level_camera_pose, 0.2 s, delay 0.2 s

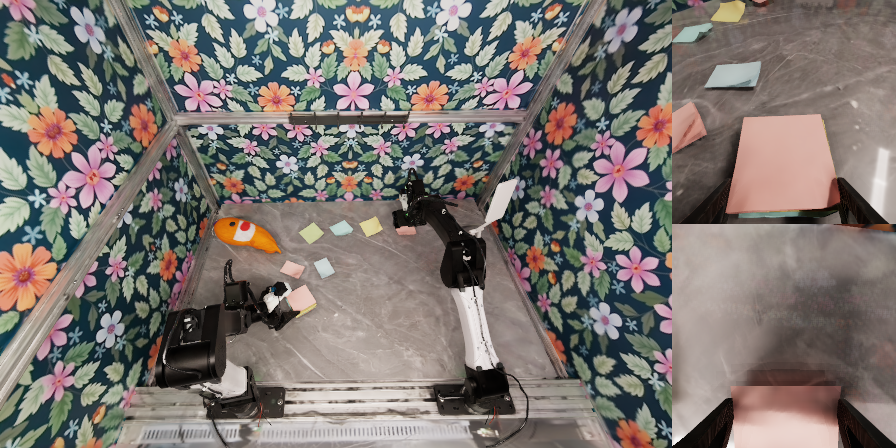R 268 866 731, -7 90 44, 99 0 16, 74. L -148 857 385, 77 46 44, 50 0 -86, 75. Camera 893, -1 77 64, 100 1 0
R567716433493590544599500516074 L463714346577546544550500414075

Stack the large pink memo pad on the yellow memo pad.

R567718434493589546599500516071 L463716345577547544550499414071
